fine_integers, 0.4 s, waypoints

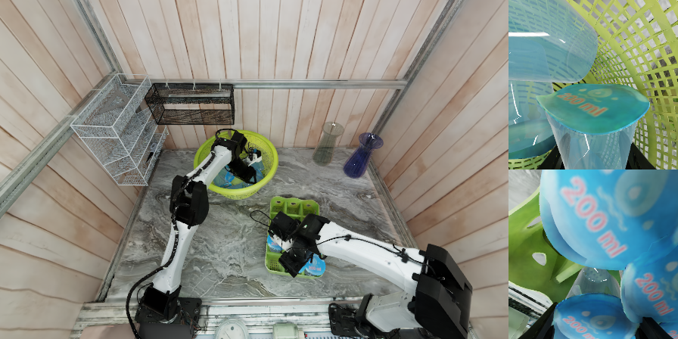R 150 -95 80, -2 0 -100, 74 -67 -1, 67. L 488 76 68, 6 -43 -90, -64 -71 30, 45. Camera -51 28 799, 63 4 -77, 6 -100 0
15045,-9542,8026,-28681,-12661,214,6735,48793,7553,6787,25716,-9098,2828,4548

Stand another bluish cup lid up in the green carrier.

15116,-9481,13932,-28949,-10851,539,6686,47698,10226,14839,25464,-9452,3494,10
